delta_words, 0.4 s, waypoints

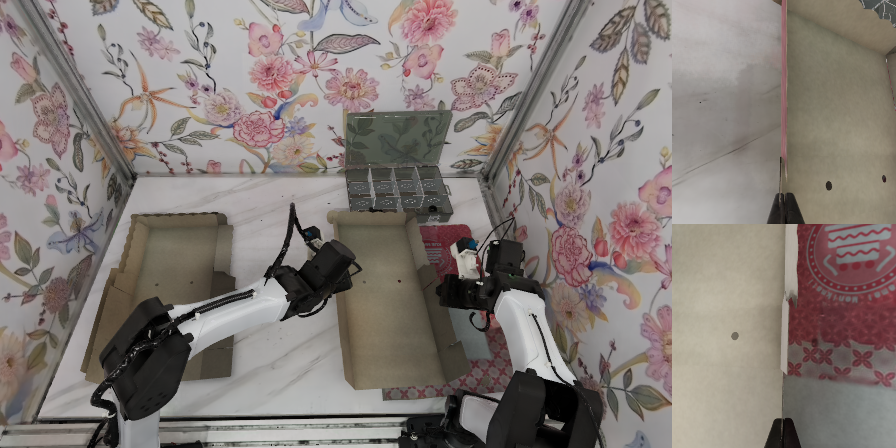R 253 779 407, -37 81 46, 92 38 7, 2. L 14 773 448, 27 73 63, 90 -42 10, 2. Camera 900, 2 79 61, 100 -2 0

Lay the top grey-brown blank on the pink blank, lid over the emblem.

R right 32 up 4 away 3 tipaway 1 ccw 7 tipleft 1 close 2 L right 31 down 21 away 5 tipnear 1 ccw 2 tipleft 5 close 2
